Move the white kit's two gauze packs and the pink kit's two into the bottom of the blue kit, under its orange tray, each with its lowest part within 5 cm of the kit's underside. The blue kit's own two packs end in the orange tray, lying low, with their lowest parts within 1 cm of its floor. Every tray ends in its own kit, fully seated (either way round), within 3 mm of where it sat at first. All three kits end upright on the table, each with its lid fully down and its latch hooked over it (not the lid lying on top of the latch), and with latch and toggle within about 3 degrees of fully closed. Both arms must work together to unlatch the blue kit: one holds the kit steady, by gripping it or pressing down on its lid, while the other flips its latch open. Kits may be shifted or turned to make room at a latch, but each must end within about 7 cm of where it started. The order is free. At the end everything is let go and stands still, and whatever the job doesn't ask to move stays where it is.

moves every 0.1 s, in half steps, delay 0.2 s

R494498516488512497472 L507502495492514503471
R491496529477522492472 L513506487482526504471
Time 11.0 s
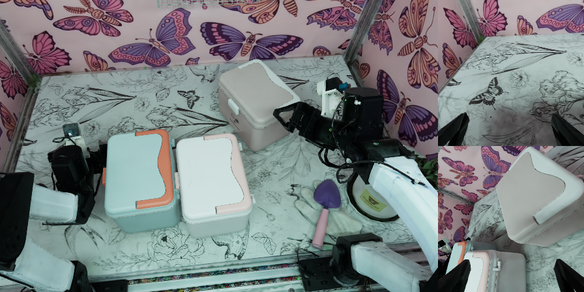C556 R539645366441546567571568516091 L404677371465533588594510534092

R477482548469532487485 L516498479477538506484
R468468557469538485500 L519490474475546508500
R465470555469546483500 L525494468471552509500
R465482551468550481500 L535500465467558509500
R468494543466554479500 L539500466467560509500
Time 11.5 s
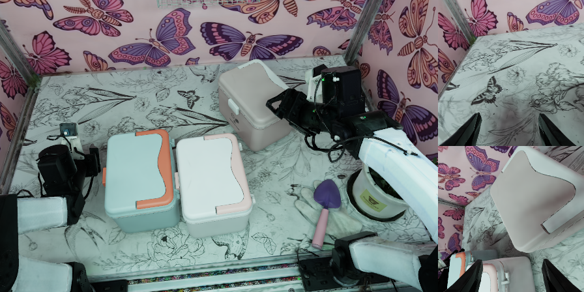C556 R532642373451559564576565498063 L404674367476539589597515519063

R470500539468556477500 L542500464469562507500
R473506534470558477500 L544500462469562507500
R473512526470558475500 L544498460469562507500
R476518520472558475500 L544490460469562507500
R479524512472558475500 L542486458471562507500
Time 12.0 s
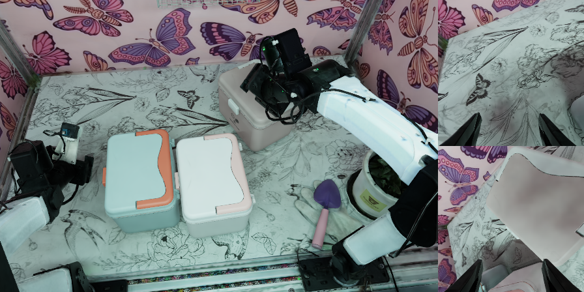C556 R518639383474575561578553467063 L408673361501554584597521486063

R484532504474558473500 L541486454471562505500
R486536499474560473500 L541488448471560505500
R489544493476558474500 L542490444470560503500
R493548487476558474500 L544492440468560503500
R489552491484550478500 L542490438470558501500
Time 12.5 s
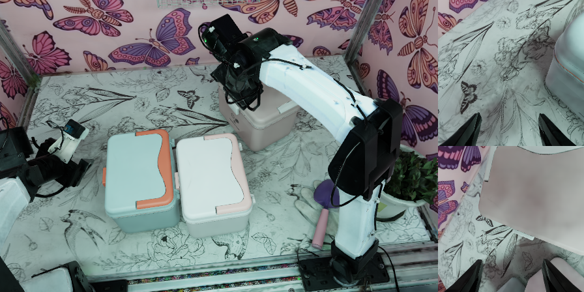C556 R505643389499586552568538438063 L412669356522567571585522452063

R480552500490542481500 L540486434470556499500
R492540495494528483500 L534490443476542498500
R507524491495518485500 L534482443476542498500
R526510482496512484500 L534476441474544498500
R525498488499508486500 L534466441472548497500
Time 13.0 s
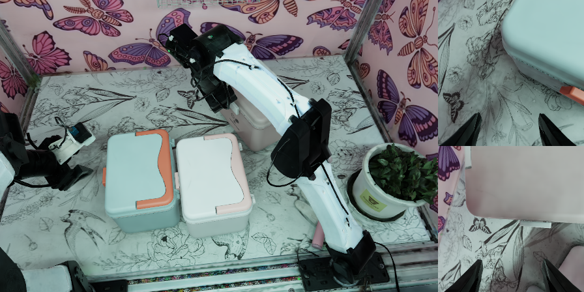C556 R496652392514589543553530421063 L416666348536578550565517426063

R519498494501504488500 L534462437470550499500
R515504495501502488500 L530476443474538498500
R515504495501502488500 L528478440474534498500
R513506495499502490500 L526480442474532498500
R509506495499500492500 L521476448474532498500
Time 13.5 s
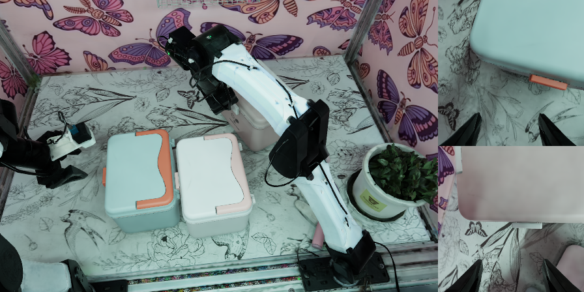C556 R498651391518589542550529419063 L418660343544584532545510411063

R504506496 L518478456478526498500
R500506500 L518480462480522498500
R498506500 L517480467484518498500
R498506500 L514478475486516499500
R498504500 L512478479486516497500
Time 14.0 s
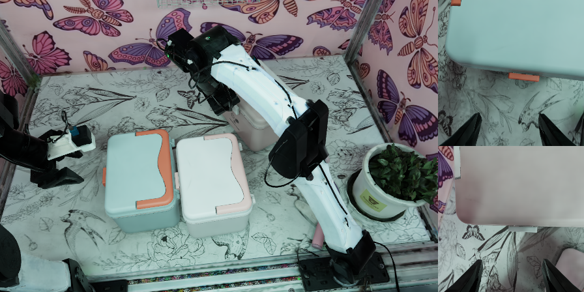C556 R499652391521588542551527418063 L419656338546587518531503405063

L512478479486516497500
L512482479488512497500
L512488477488508497500
L512490475488506495500
L512492479488504495500
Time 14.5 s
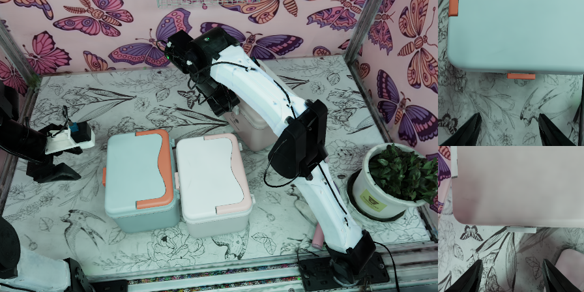C556 R499652391522588542551526418063 L419653339545588513524502403063

L512492479490504495500
L512492481490504495500
L510494483492502495500
L507496487494502495500
L505498492
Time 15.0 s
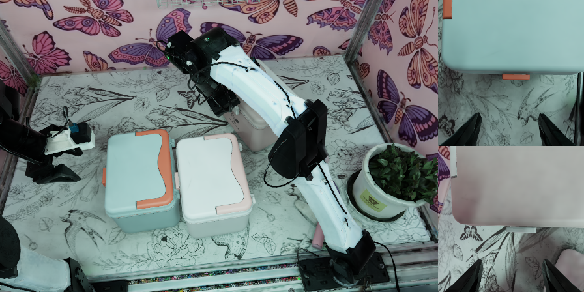C556 R499653390522588542551526418063 L420653337546588511523500403063

L504498496
hold
hold
hold
hold
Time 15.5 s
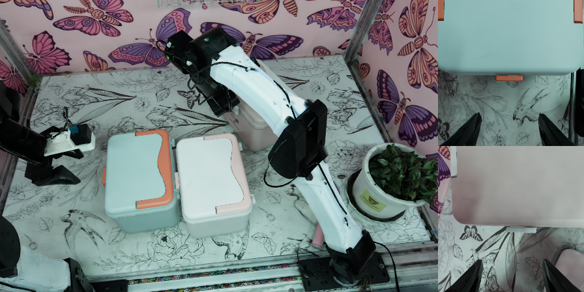C556 R499653391522588542551526418063 L421652335547588508522497402063

hold
hold
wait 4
R504518500490496501500 L507524513501496510500
R508536503482494500500 L514546523504494518500
R508536503482494500500 L512548521502494518500
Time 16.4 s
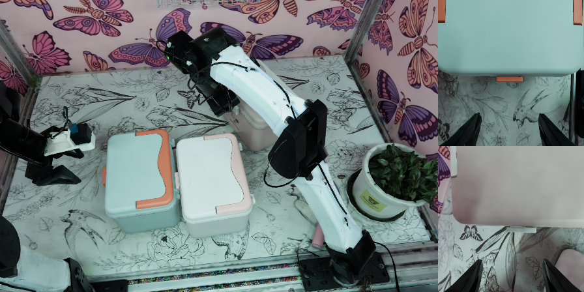C556 R499653390522588541551526418063 L421652336548588508522497402063

R513544507482496496500 L509548515502494518500
R519554514483498492500 L503540512504494516500
R521558514483500492500 L506540505503494514500
R519556514485500493500 L506536501501494510500
R517546512487500493500 L502530500501494510500
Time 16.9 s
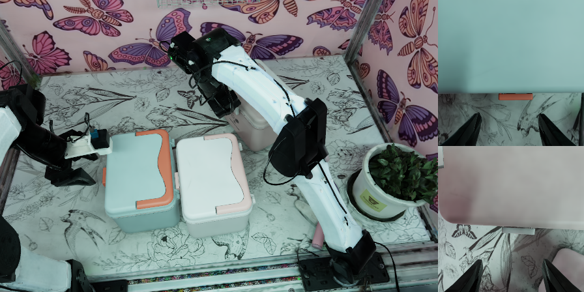C556 R500657391521591536554520418063 L426660338543590508520498402063

R515540511489500493500 L500528498499494508500
R513538511491500493500 L498524498499496508500
R513532509492500495500 L496520498499496508500
R517524510492500495500 L500518496499498508500
R521522512492502495500 L505518494499498508500
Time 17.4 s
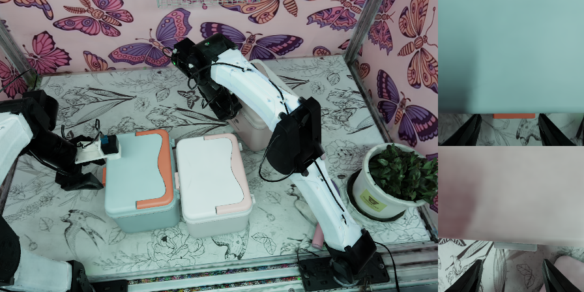C556 R501663392524592531554514417063 L429665338542590507521498402063

R523520514494502495500 L507516493499498508500
R519520512494502495500 L501514494499498508500
R515518509494502497500 L496508496499498506500
R512518505494502497500 L496508496
R510518505494500497500 L496508496
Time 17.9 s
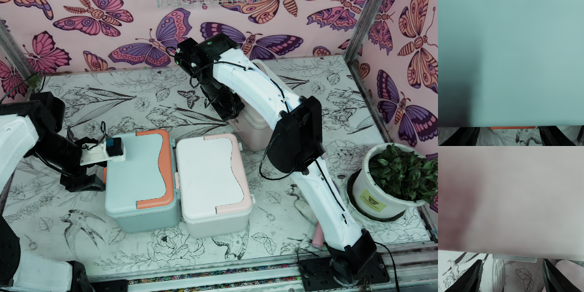C556 R503664393525592530554513417063 L430666338541591506521497402063

R510520505494500497500 L496508496
R510520505494502497500 L496508496
R510518505 L496506496
R506514503 L496502498
R502504500 L496500498
R498494500 L496500500
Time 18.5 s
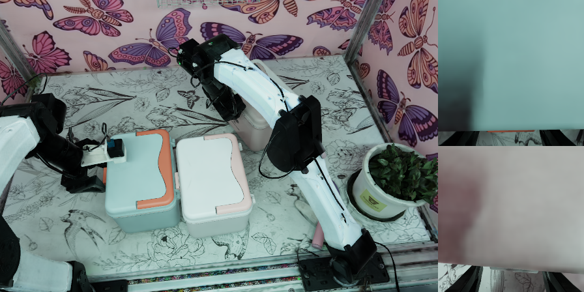C556 R504666394526592528554510416063 L430667337541591506521497402063

R498490500
R498492500
hold
hold
hold
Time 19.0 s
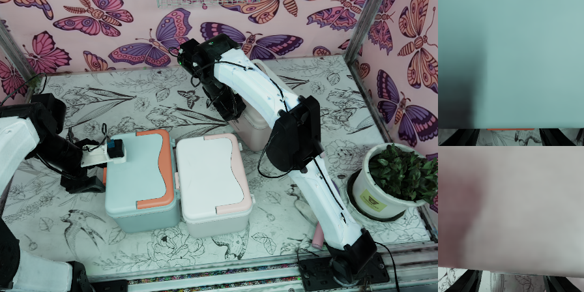C556 R504666394526593528554510416063 L430667337539592506521498402063

hold
hold
hold
hold
hold
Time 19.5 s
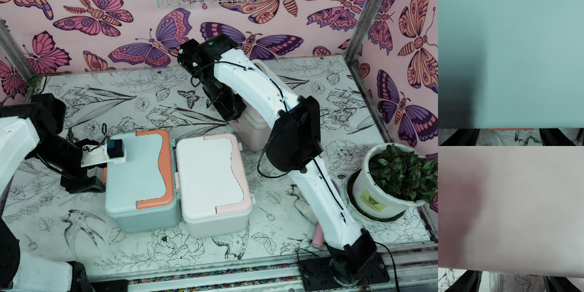C556 R505666394526593527554510416063 L430667337539592506521498402063

R500500500500500500467 L500500500500500500468
R500500500500500500467 L500500500500500500468
R500500500500500500483 L500500500500500500483
R500500500502500500487 L500500500500500500489
R500500500502500500487 L500500500500500500488
R500500502502500500487 L500500500500500500488
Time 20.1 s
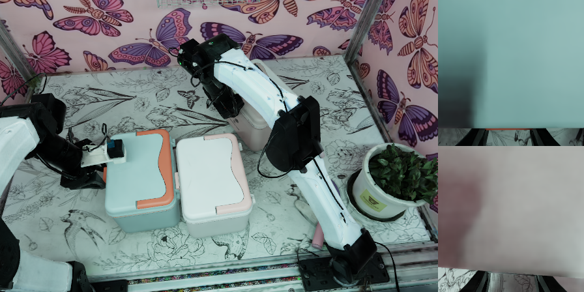C556 R505666394526593527554509416045 L430667337539592506521498402043

R506498501498486496490 L476498502
R512496499495472489490 L452496501500502500490
R521494492493458487490 L431496507500494500490
R527492487491448487490 L420496514500488500490
R545492468489442487490 L420496518500474502490
R556492457487440489490 L424496519500462500490
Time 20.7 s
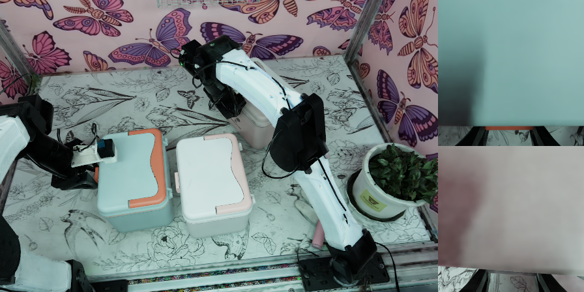C556 R506666394527592530561508421045 L424667338540591508524498403043

R567490450489438491490 L440498514500454502490
R569490450491438491490 L455498512500448500490
R571490453493438493490 L477498510498444500490
R570488456495438493490 L489498505498438500490
R570488458495438493490 L502498504498436500490
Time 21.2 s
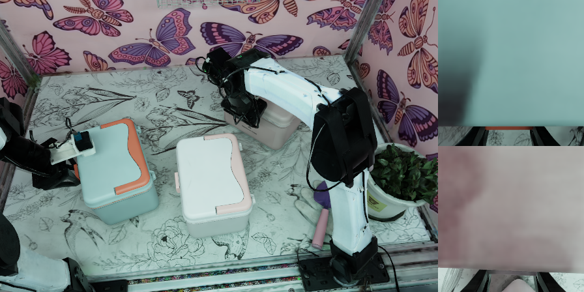C556 R518666386521592533583501445043 L412667340537592516545498411043

R570488462497438494490 L510498505498434500490
R570488464499436494490 L519498508498432500490
R570488464499436494490 L527498511498432500490
R569488468500434496490 L533498513500430500490
R567488470500434496490 L535498513500430498490
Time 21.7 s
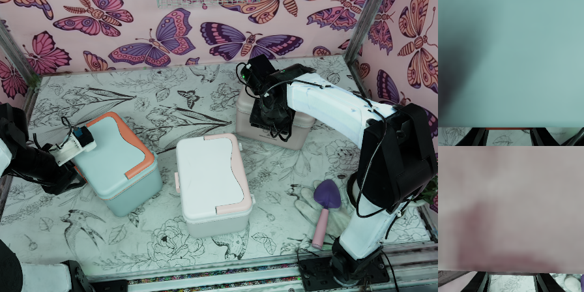C556 R533666378510593536597499474043 L415667339528592527573498431043

R567488472502434496490 L545498512500438498490
R565488474502434496490 L553498513502448498490
R564488478504432498490 L535498513502462498490
R564488480506432499490 L513498513504472496490
R566492478502446500490 L497498514504482498490
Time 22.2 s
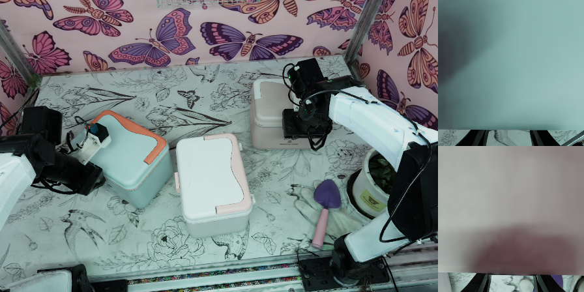C556 R550666372499594534600499507043 L426667339517593533589499455043

R567494474498460500490 L495498514504486498490
R553496475496472500490 L495498512502490498490
R531496473484482496490 L495498510502492498490
R511496469473488491490 L497498508502494498490
R503492470461492488490 L497498508
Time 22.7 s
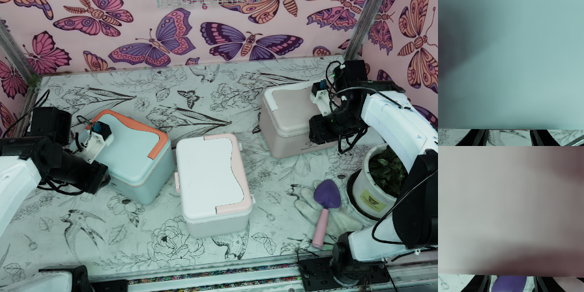C556 R564666369491595531596499529043 L427667340516592535592499462043

R505490470453494485490 L497498506
R503484470447496483490 L497498506
R501478468445496483490 L498498504
R494472499461496486490 L498498504
R487466529475496490490 L500498504
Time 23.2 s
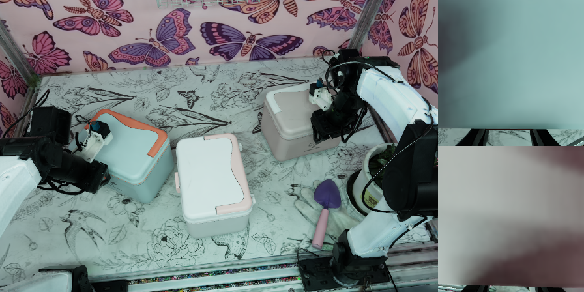C556 R566665367498600505595500532043 L427667341515592535593498464043

R485470527490496495490
R488476519510498501490
R494480503526500506490
R496478500541500512490
R495468506555500517490
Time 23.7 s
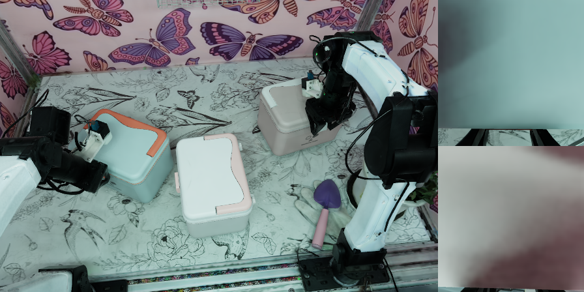C556 R565664372502600492594501535043 L427667341515592535593498464043

R495468508560498520490
R494470516562498522490
R494474522564496520490
R494474524564496520490
R494474526564494520490
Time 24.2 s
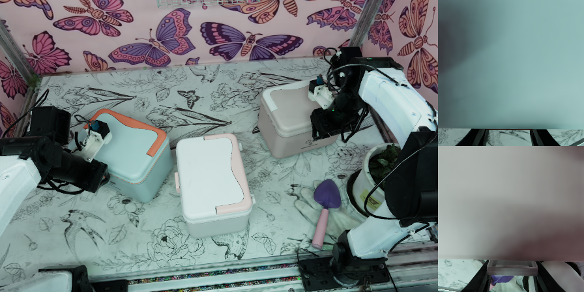C556 R565663368494598517594500534043 L427667341515592536593499464043

R494476526564494520490
R494476526564494520490
R492476523566496520490
R492474523566496522490
R492470523566496522490
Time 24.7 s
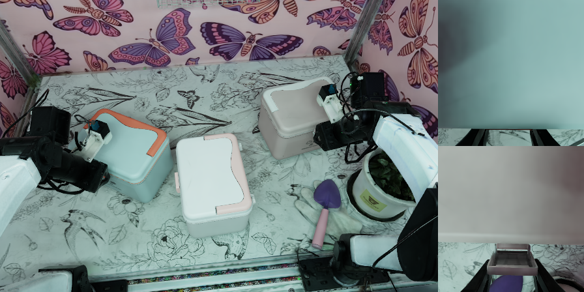C556 R566665367484586548594499534043 L427667341515592536593499464043

R494468522564496520490
R494466522564496520490
R495484510554498519490
R498504496544500518490
R498502496531500513490
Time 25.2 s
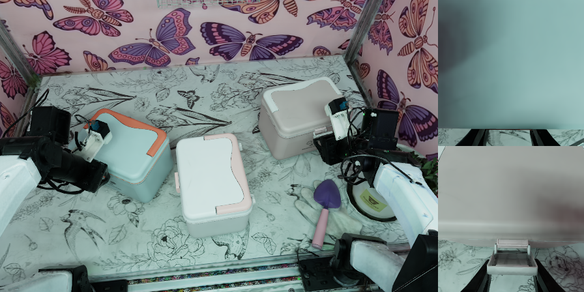C556 R566667366475563574594498533043 L427667341515592536593499464043

R498498498517500510490
R496496500507498507519
R496496500504498504519
R496494500504498504513
R494488501506498505500
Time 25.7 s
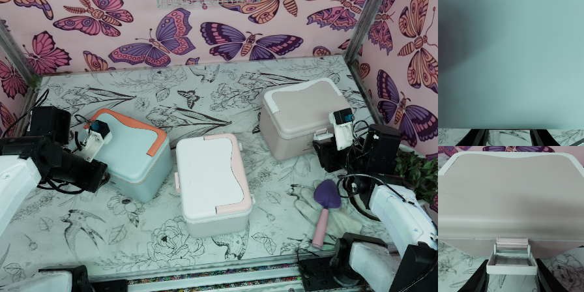C556 R566669366473551582595498532054 L427667341515592536593499464043

R494488501506498505500
R496488502508498503500
R502482480490500499500
R508478457472502497500
R510462459461502490500
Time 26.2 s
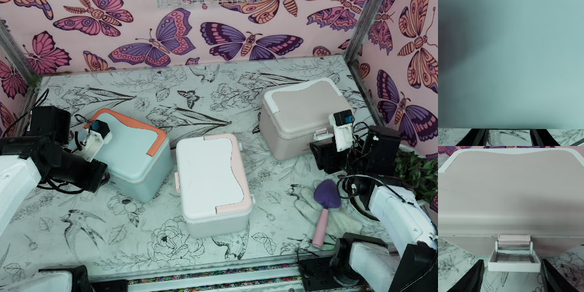C556 R566669365472551581595500533060 L427667341515592536593499464043

R511452469453502483500
R509464473446500479500
R507482469438500478500
R506498462432500477500
R506496458432500475500
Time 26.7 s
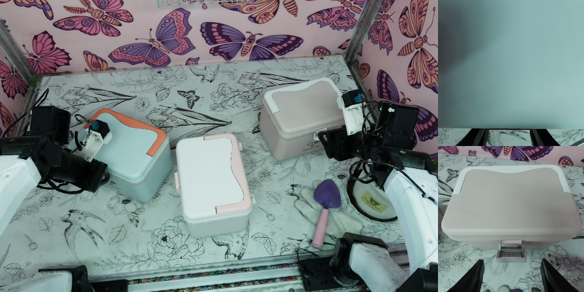C556 R567654363476564573595501531060 L427667341515592536593499464043

R505492466448498477500
R506490474464496480500
R506498480473496485500
R505498486479496486500
R501492494485496489500
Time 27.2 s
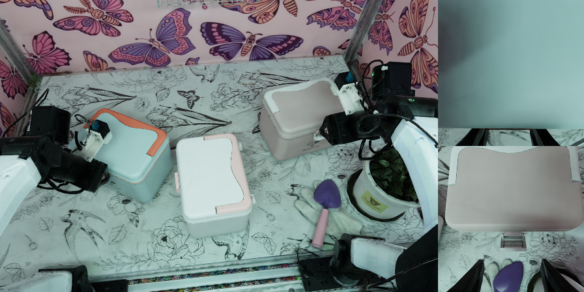C556 R567650363481584551595502531060 L427667341515592536593499464043

R500488498489494489500
R500486500491496489500
R502486502491496489500
R500492498493496491500
R502496496493496491500
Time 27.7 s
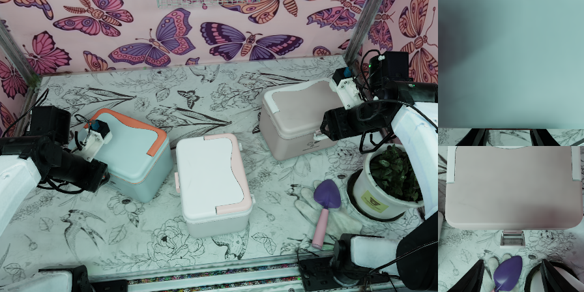C556 R567648364483587546595502532060 L427667341515592536593499464043

R503500492493496493500
R503500492495496493500
R503498494495496493500
R503498494497496494500
R500498496497496494500
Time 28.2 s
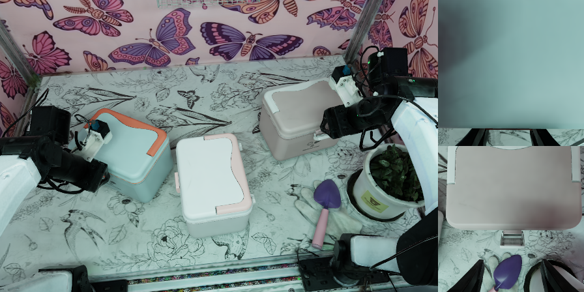C556 R567648364484588545595501532060 L427667341515592536593499464043

R500500496498498496500
hold
hold
hold
hold
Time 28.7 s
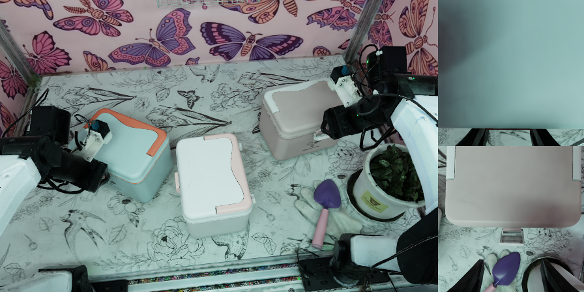C556 R567648363485589543594499533060 L427667341515592536593499464043

hold
R469496509504498502470
R440496514505496507470
R444494515507498507485
R440496514507500509500
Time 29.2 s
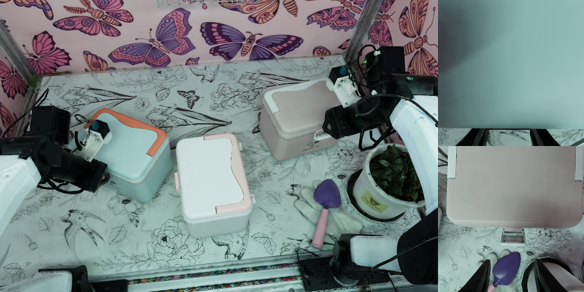C556 R565648363485589543593499536038 L427667341515592536593499464043

R436498514507500509500
R421500511507494509500
R417502510507494511500
R419506510505494511500
R421506511505494511500
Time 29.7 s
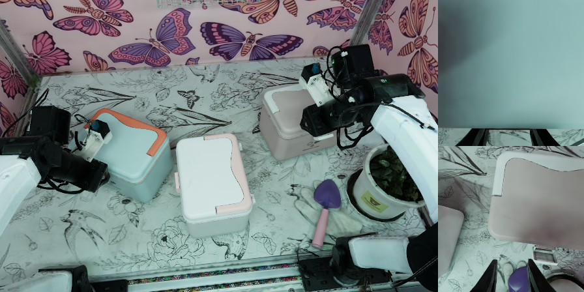C556 R550646364477587544590501545031 L427667341515592536593499464043

R417508510505494509500
R416506512507494509500
R416502512507494509500
R416500514509496509500
R414496516509496509500
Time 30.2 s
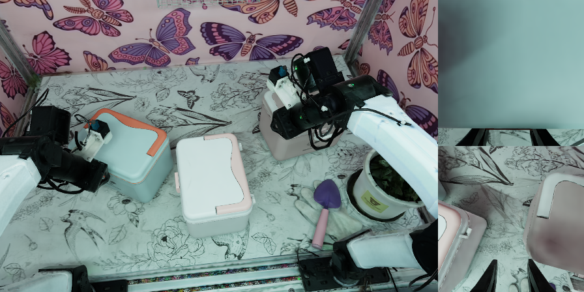C556 R532647363469585543584503555031 L427667341515592536593499464043

R414490518511494511500
R412488520513494511500
R412488518513494511500
R410488516513494511500
R410488514513494511500
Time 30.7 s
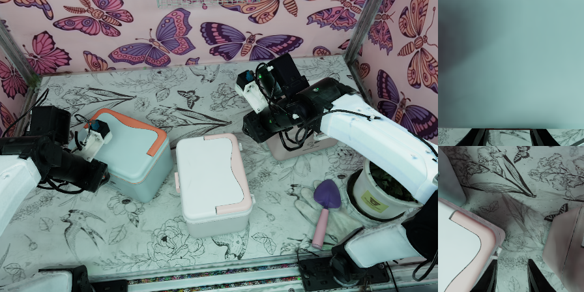C556 R515649363463583542578503563031 L427667341515592536593499464043

R408488513513494511500
R410488514513494511500
R408486513513494513500
R409486511513494513500
R409486511513494513500
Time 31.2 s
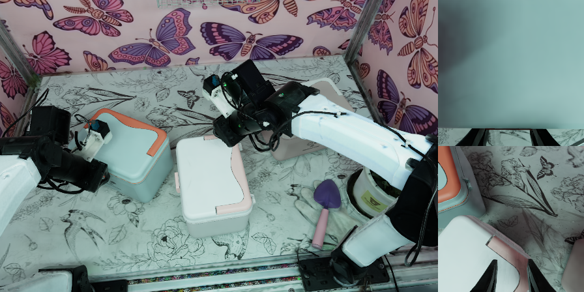C556 R498650362457580541570501571031 L427667341515592536593499464043

R407486511513494513500
R405488511513494513500
R407488511513494513500
R407488509511494513500
R415488508511494513500
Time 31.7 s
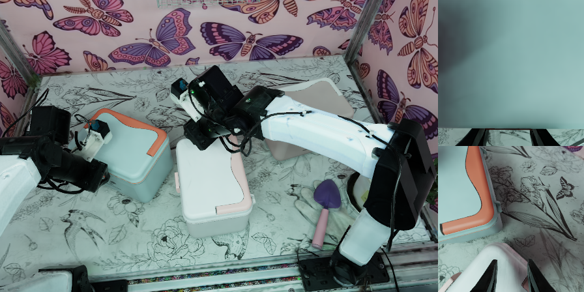C556 R480650361450576541563499577031 L427667341515592536593499464043

R423488509511496513500
R435490508509496511500
R445492509507498511500
R455494508507498509500
R463494509505500509500
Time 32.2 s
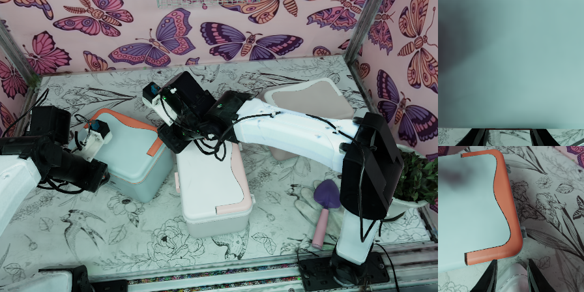C556 R466651360445573541558498581031 L427667341515592536593499464043

R467494507505500509500
R469494509505500509500
R471494507505500507500
R469494507505500507500
R469496507505500507500
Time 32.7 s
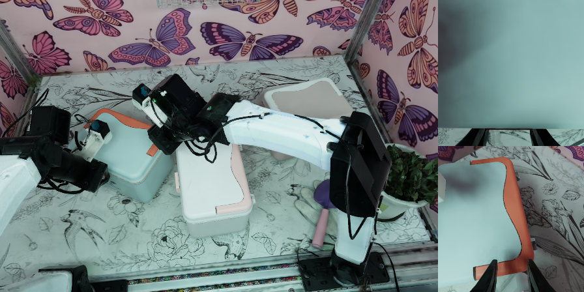C556 R461651360443571540556498583031 L427667341515592536593499464043

R477496508503500506500
R483496508503502506500
R487494509503502506500
R489492509503502506500
R489494509504502504500
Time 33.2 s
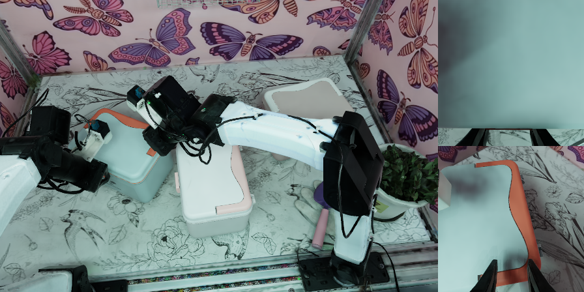C556 R458652359442571540555498583031 L427667341515592536593499464043

R489494509504502504500
R489494509
R493496505
R496498504
hold
hold
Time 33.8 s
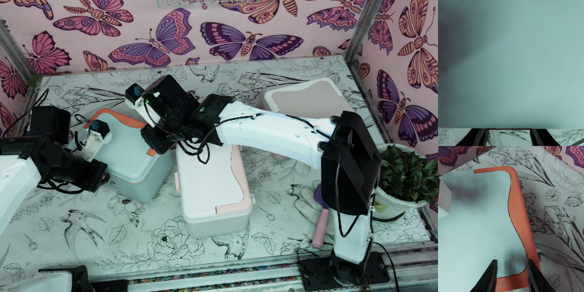C556 R457651360441569541556498583031 L427667341515592536593499464043

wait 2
R498518502502500504500
R494532503501500506500
R498552502
R502564498498500500500
R502558498
